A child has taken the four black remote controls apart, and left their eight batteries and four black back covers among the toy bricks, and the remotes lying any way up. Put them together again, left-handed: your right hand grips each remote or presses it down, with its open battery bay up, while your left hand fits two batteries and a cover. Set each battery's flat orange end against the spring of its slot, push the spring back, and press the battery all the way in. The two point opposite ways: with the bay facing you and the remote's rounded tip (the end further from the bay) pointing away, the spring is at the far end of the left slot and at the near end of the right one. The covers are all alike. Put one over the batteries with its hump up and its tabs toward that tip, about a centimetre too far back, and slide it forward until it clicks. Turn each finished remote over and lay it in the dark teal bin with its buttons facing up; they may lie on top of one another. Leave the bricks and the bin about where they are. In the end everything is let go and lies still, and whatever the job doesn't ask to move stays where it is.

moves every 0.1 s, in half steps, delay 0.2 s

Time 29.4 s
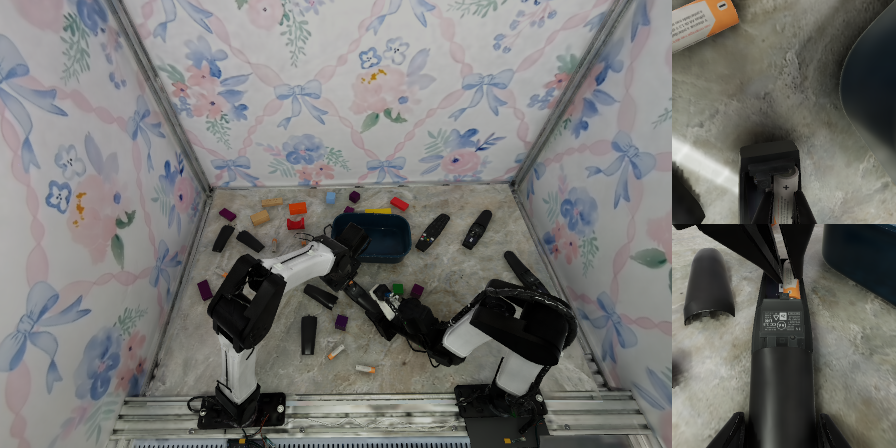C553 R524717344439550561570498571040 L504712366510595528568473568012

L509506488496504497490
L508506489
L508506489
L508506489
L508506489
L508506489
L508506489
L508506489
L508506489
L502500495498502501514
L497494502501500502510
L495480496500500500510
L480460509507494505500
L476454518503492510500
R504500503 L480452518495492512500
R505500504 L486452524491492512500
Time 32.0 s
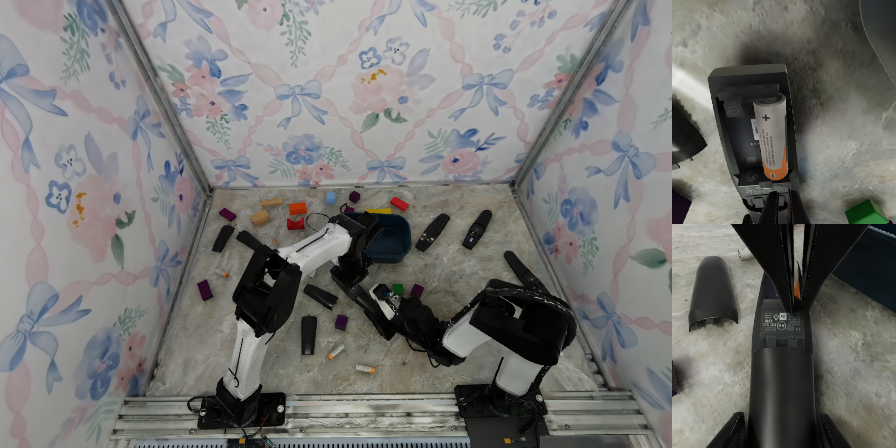C553 R523716344438548562570499572040 L512709360511599498573494568007

L457480549522488515500
L460480547521490513500
L470480540520492512500
L480480530517496511500
L489480522516498507500
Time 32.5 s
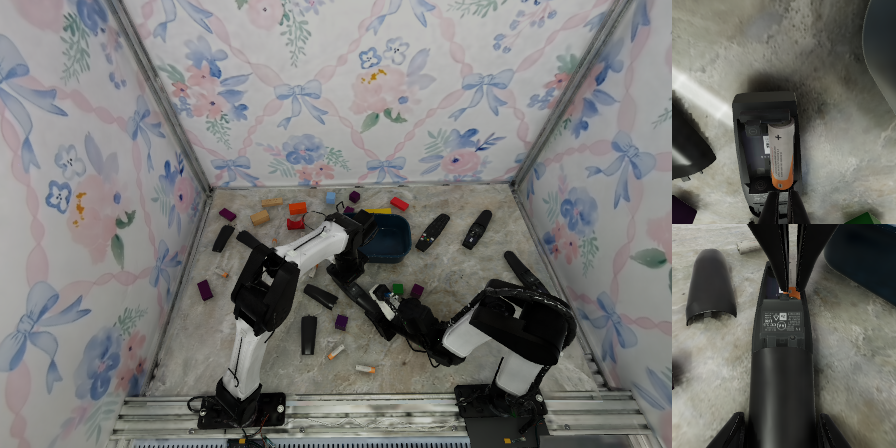C553 R524717344438550561570499572040 L508709363508600500571495570007

L494480517514498504500
L497484511508500502500
L501492506
hold
L503504496
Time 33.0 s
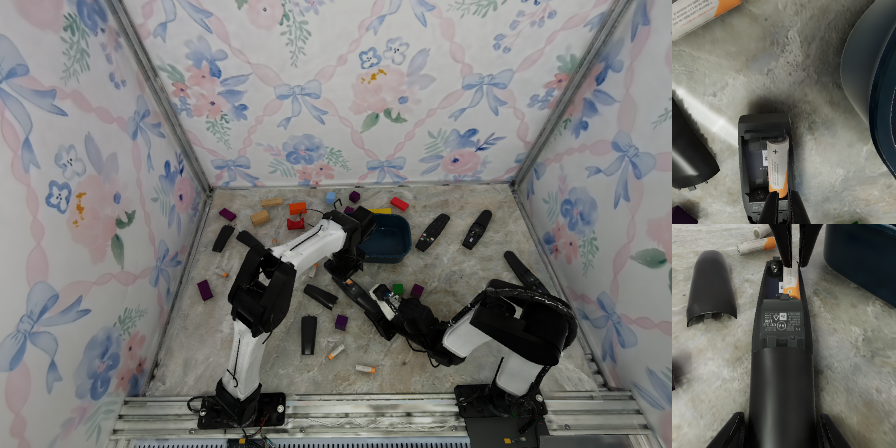C553 R524717344438550561570499572040 L506706366504600507570492571007

L503506496
L501506497
L501504497
L501504497
L501504497
L501504497
L501504497
L501504497
L497516495499498498500
L495524491
L494528490499496498500
L498522492
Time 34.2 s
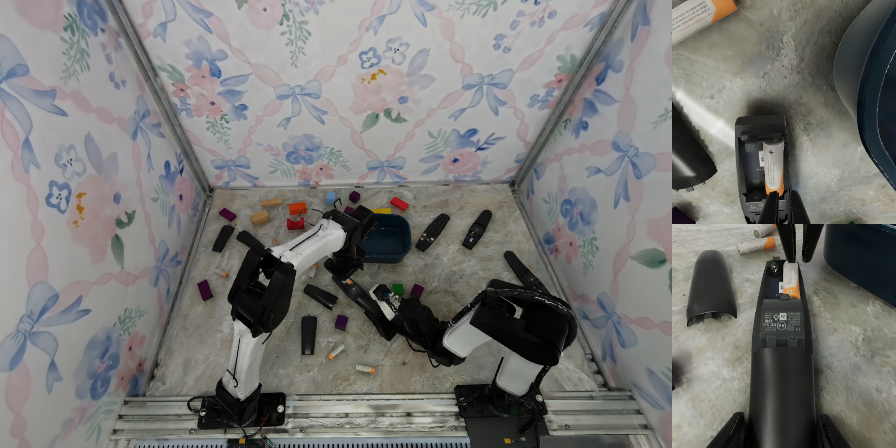C553 R524717344438550561570499572040 L506707366504600508570492571007

L500516496499496498500
L500514496
L499516494496498500500
L495522491
L495524491495498503500
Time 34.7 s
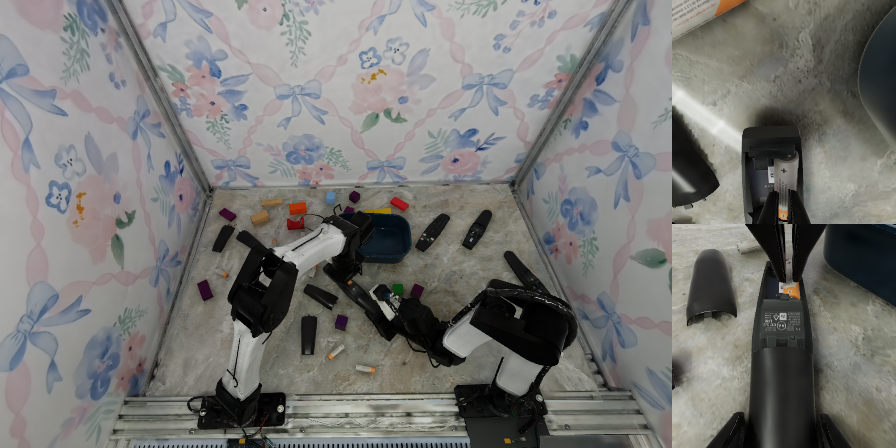C553 R524717344438550561570499572040 L505711365503600507570493571007

L495522491495498503500
L495522491495498503500
L495522491495498503500
L495522491495498503500
L495522491495498503500
L495520491495498503500
L495520491495498503500
L495520491495500503500
L495518491495500503500
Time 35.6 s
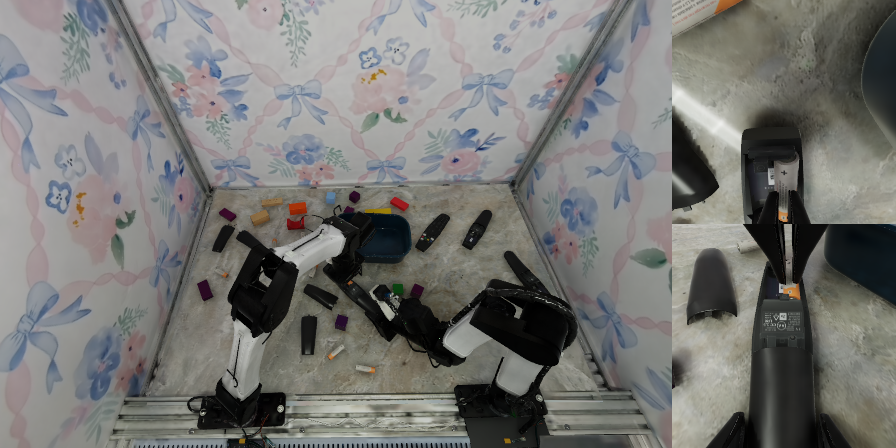C553 R524717344438550561570499572040 L505711365503600507569493572007

L495518491495500503500
L495518491
L495518491
L495518491495500503500
L495518491495500503500
L495516491495500503500
L495518491495500503500
L495516491495500503500
L492504490495500503500
L491490491495500503500
L485476494497512506500
L477462497499524507500
L469458501503538510506
L465454511509548509506
L461452520515554506508
L455448523517556506505
